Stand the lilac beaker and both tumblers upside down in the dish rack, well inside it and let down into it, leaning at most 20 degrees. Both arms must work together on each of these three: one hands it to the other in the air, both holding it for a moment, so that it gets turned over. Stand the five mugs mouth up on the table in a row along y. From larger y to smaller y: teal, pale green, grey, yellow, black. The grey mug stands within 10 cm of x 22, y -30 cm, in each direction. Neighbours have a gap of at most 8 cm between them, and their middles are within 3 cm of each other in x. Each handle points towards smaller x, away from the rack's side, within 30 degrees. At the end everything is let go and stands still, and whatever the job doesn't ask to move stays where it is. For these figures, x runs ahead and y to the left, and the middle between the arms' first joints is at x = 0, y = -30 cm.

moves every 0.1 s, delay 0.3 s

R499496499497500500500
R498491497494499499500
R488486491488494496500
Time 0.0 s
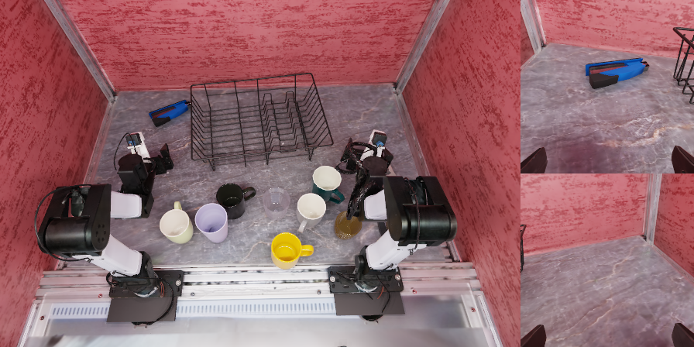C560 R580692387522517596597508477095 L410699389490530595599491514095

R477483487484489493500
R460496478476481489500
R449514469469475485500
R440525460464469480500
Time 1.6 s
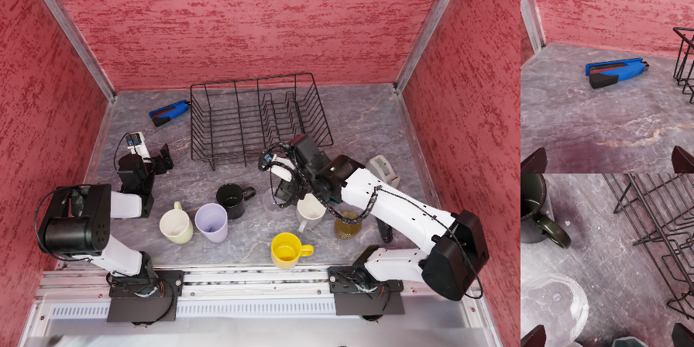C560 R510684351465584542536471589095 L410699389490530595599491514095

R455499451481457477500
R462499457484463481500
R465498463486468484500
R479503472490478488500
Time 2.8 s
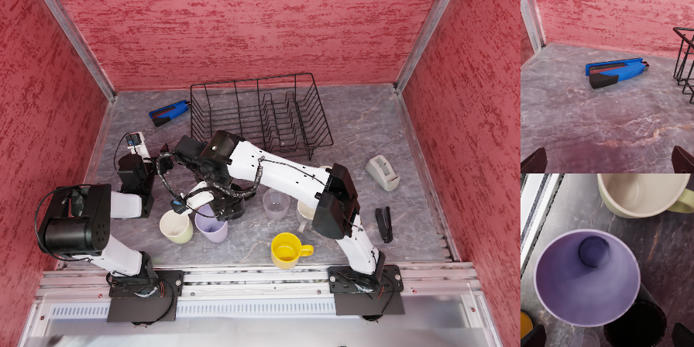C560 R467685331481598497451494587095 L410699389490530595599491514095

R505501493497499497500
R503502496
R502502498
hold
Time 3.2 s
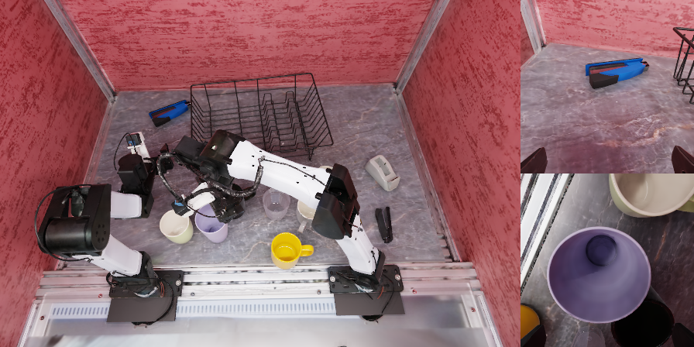C560 R468684329483598494450497587095 L410699389490530595599491514095

hold
hold
R498509501
R497516501501500502500
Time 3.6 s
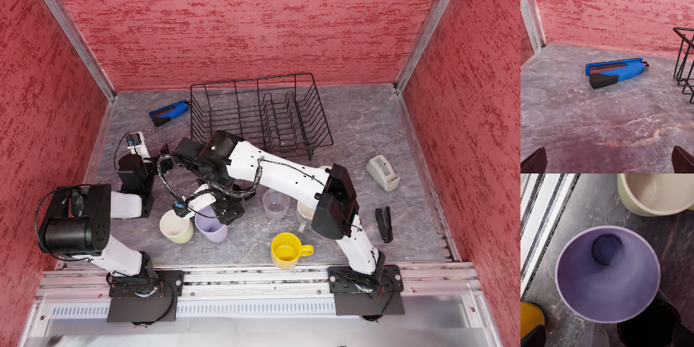C560 R469684328485598492450499586095 L410699389490530595599491514095

R493527499
R488532497
R481522494502501504500
R479517492502502503500
R481512492501502502500
R485510494
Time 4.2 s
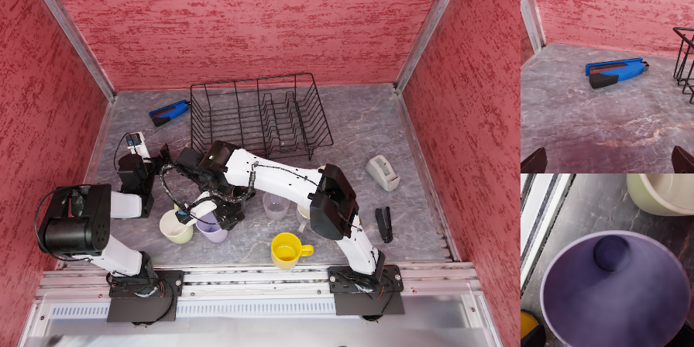C560 R468693326487599491448501586095 L410699389490530595599491514095

R490504499
R493498502501503501500
R495496503501503502495
R497497503501503501495
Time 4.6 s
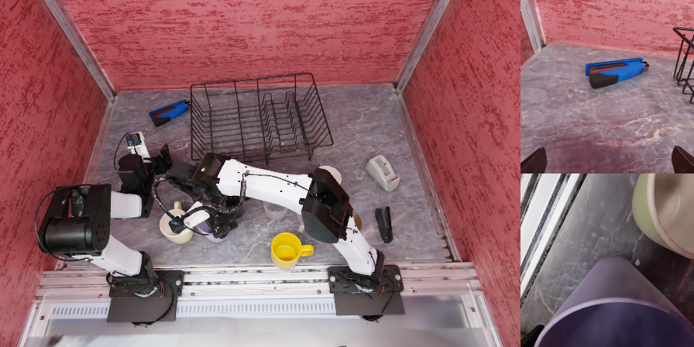C560 R464698323486599491447501585095 L410699389490530595599491514095

R498499502
R499499502
R499499502
hold
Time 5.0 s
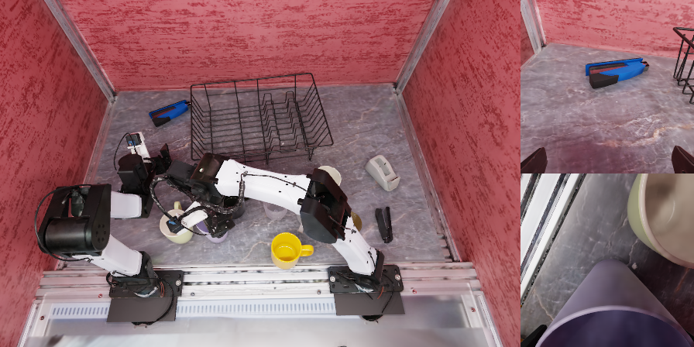C560 R462697323485598491448500585090 L410699389490530595599491514095

R499500502501500500481
R499500502501500500481
R499500501501500500487
R500500501501500500487
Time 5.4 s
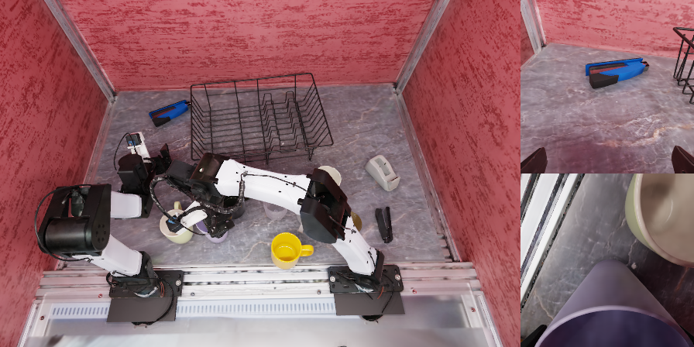C560 R462697323485598491450500586088 L410699389490530595599491514095

R500500501501500500487
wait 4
R501496501500500501490 L508496498501503493500
R501492501500500502490 L516492495502507486500
R505484499499502507490 L532482489502513472500
R508475498498504511490 L546472484502519461500
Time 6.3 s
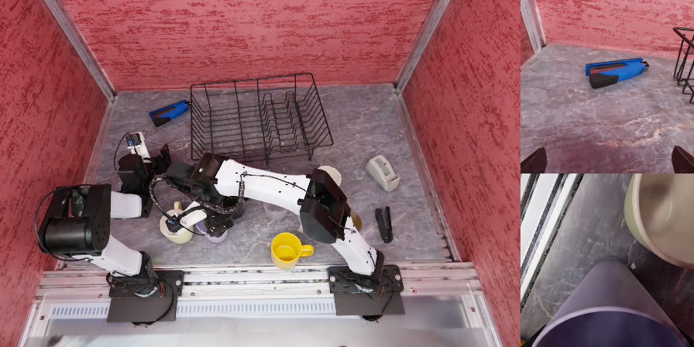C560 R462697323485598491450500586085 L410699389490530595599490514095

R514466497496506517490 L559462480499525451500
R515456495494508523490 L565461476494529445500
R519453496492510528490 L569461472488533444500
R520455496491510531490 L571457471484535445500
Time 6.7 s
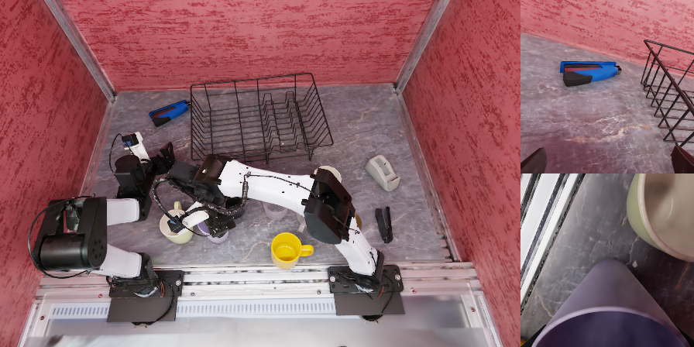C560 R464696322483598492451499587085 L418693386507526596594465502095

R521460495490510532490 L570451472480536449500
R522463494490510532490 L567443474479537452500
R521463496490509533490 L562442475477536458500
R521461497490509535490 L558445475475535463500
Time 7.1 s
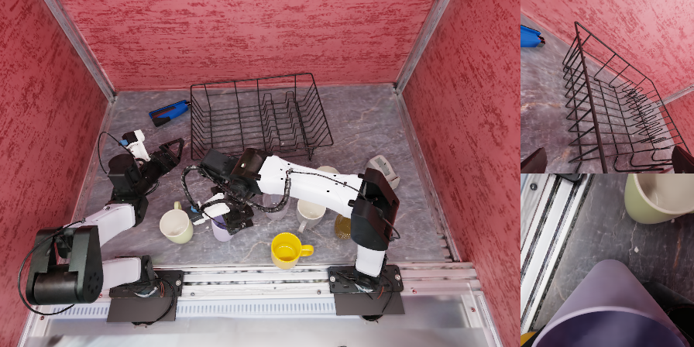C560 R474687322463592489461495592085 L437682379546518587560422485095

R519459501490509536490 L554452477476531471500
R518459503491509537490 L551458481478528477500
R514457508492508537490 L543471486485520486500
R512456511492507538490 L535480490491513492500
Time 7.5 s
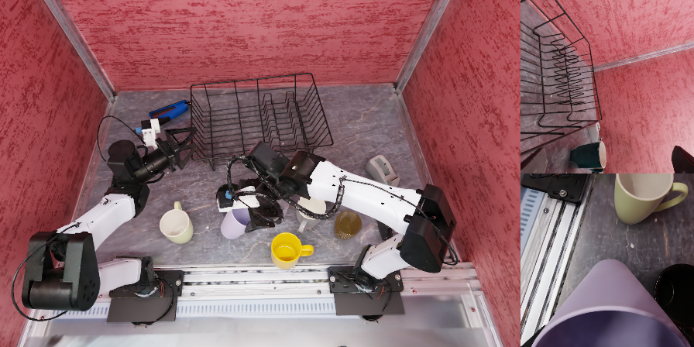C560 R486680323440580489477496597085 L455665374577506564517402489095

R509454516494507538490 L520486494496507496500
R508452518495506538490 L510489499499503498500
R506449521497506538490 L503491503
R506446524499506538490 L502492503
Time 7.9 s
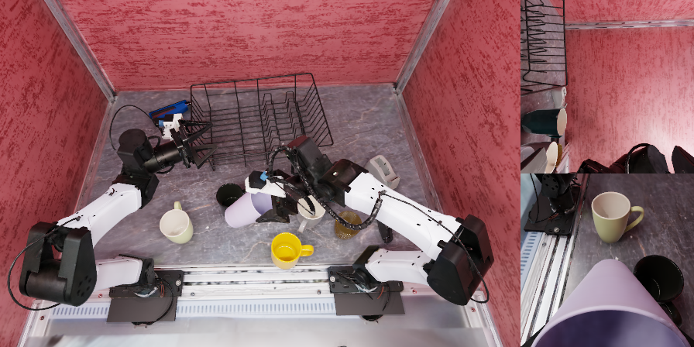C560 R495674328419559495494501600085 L469658369589502546501400502095

R505446526501506537490 L500492504
R506445526502506537490 L500491504
R505447526503505535490 L500493503
R505451526502506533490 L501496501
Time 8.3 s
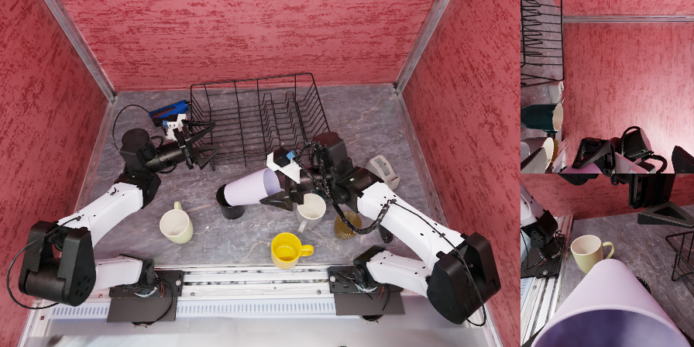C560 R499667339406533506510511599085 L471657368590501544500400503095

R505457525502506529490
R506460523502506527490
R506465521502507523490
R507471520502507519490
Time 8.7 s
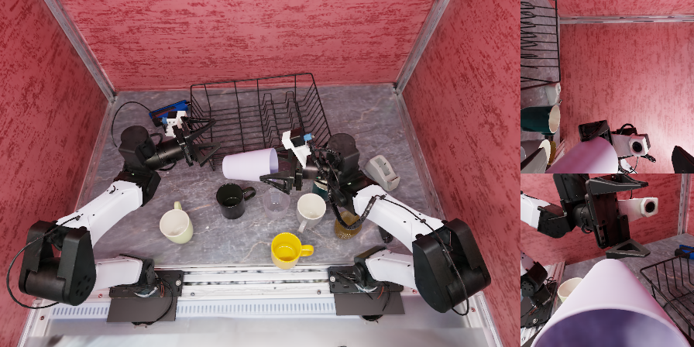C560 R501660350401507516517522596085 L471655369590500544500400502095

R506478513503506514490
R506485510503505510490
R506485505505504507490
R506485502506503505490
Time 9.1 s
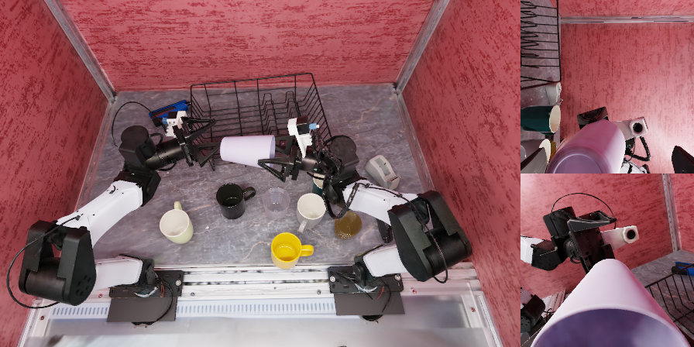C560 R500657358403492522518532593085 L471656369590501544500400502095

R506485500506502504490
R506486499507502504490
R506486499507502504490
R506486499507502504490
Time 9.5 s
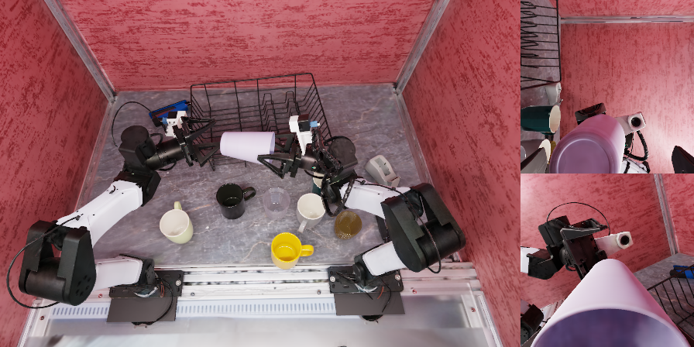C560 R500657360404489524519536592085 L471655369590501544500400502095

R505489499506502503490
R504492499504501502490
R502495499
R502497499
